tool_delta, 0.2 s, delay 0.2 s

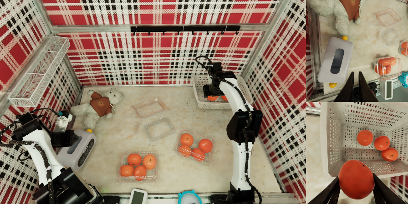R 349 735 664, 18 90 39, 98 -19 0, 64. L -349 680 347, 27 86 44, 96 -27 -6, 12. Camera 890, 0 77 64, 100 0 0

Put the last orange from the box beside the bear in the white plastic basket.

R534544522494512508478 L500500500500500500499
